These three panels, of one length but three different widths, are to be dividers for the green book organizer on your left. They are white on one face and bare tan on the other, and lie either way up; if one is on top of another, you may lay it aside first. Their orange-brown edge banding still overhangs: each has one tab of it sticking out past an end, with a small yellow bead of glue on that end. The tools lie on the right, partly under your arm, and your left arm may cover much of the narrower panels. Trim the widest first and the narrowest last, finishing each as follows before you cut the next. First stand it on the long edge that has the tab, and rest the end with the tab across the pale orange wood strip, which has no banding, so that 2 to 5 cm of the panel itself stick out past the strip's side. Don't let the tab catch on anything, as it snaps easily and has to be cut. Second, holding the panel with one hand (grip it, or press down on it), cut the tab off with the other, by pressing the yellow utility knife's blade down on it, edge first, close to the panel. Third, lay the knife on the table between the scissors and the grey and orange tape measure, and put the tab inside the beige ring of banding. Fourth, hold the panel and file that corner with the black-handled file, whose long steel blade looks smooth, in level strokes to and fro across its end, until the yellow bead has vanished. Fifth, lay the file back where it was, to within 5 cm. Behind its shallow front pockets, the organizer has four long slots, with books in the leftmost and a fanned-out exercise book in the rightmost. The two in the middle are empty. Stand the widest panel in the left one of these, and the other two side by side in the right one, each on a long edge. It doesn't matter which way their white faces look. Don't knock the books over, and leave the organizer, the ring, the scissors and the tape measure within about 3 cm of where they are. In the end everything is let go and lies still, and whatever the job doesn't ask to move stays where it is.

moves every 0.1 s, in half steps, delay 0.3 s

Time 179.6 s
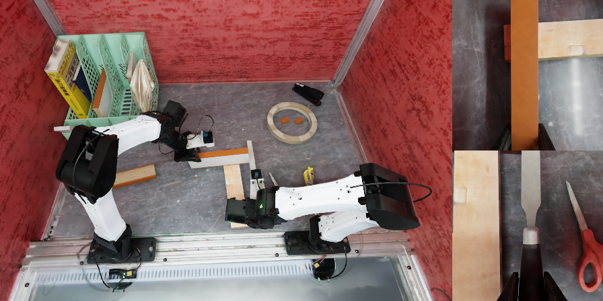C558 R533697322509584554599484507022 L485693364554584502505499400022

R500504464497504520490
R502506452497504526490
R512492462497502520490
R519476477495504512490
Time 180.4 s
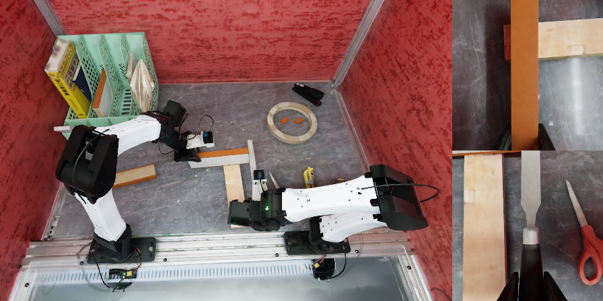C558 R534693320503584554599492506022 L485693364554584502505499400022

R560478551495500486490
R543488534495494486490
R531494527493488488490
R523496525492488490490
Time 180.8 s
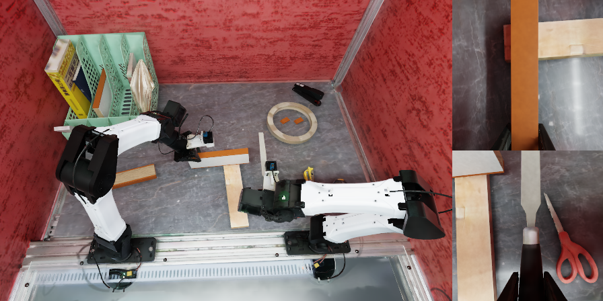C558 R541686324506584555600492500022 L485693364554584502505499400022

R521494527492490494490
R513494523494490496490
R505496518494490500490
R499496516496490502490
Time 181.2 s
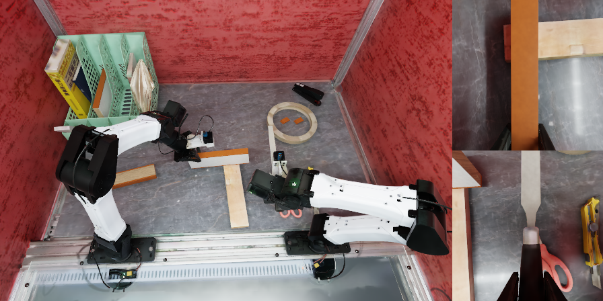C558 R549684330513583554599485500022 L485693364554584502505499400022

R495496516496492504490
R493496516498492506490
R491496516498494506490
R491494518500494506490
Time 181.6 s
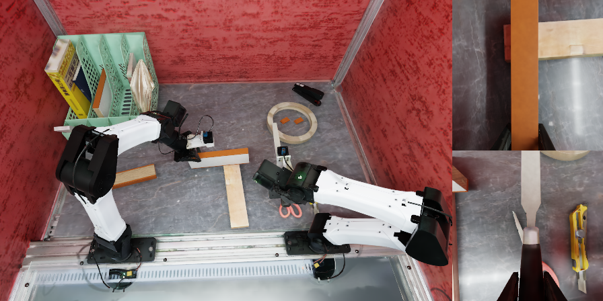C558 R553683333515584553598481502022 L485693364554584502505499400022

R487496513500496508490
R483496511500496510490
R480496509500496510490
R480496507500496510490
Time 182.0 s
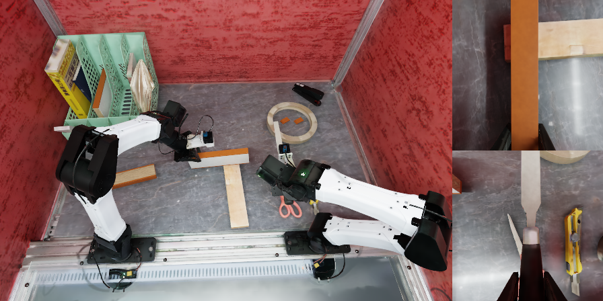C558 R555683335517584552598478503022 L485693364554584502505499400022

R480496507500496510490
R480496507499498512490
R482496507500498510490
R486498505500498508490
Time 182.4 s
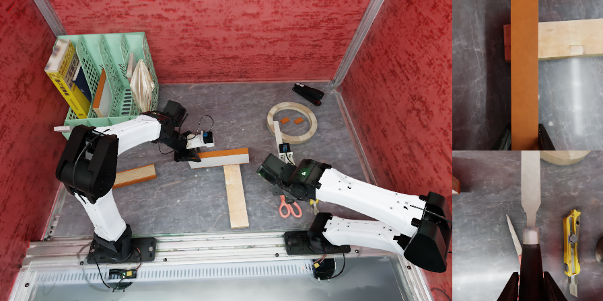C558 R555683335517584552597478504022 L485693364554584502505499400022

R490498502
R496500500
hold
hold
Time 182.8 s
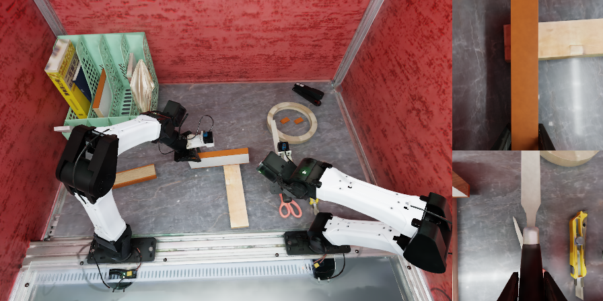C558 R553682336513584552598482505022 L485693364554584502505499400022

hold
R485504475500500504490
R468508451502500508490
R459510430500502510490
R465514426500508510490
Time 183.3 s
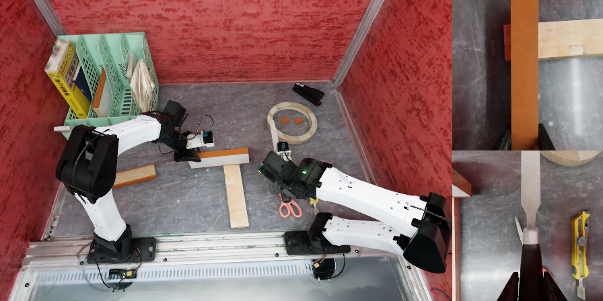C558 R553682336512585552598483505022 L485693364554584502505499400022

R477516431502516508490
R479516435504518506490
R490522460504518502490
R499528486506518500490
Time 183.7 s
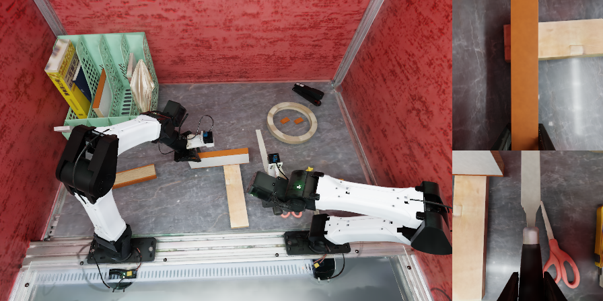C558 R543684325501586551599491513022 L485693364554584502505499400022

R506534504506518498490
R508542506508512496490
R510550506506508492490
R508552506506506492490
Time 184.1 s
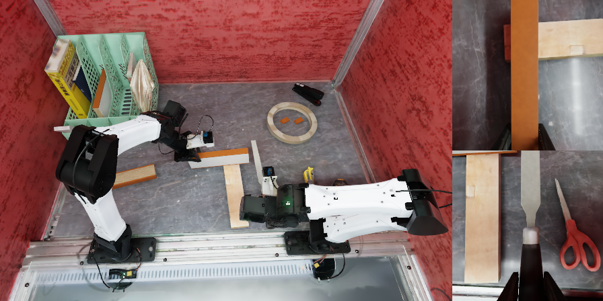C558 R538687317499587549599495510022 L485693364554584502505499400022

R496548506506504492490
R490546504506502494490
R476532503506496498490
R466520501506490502490
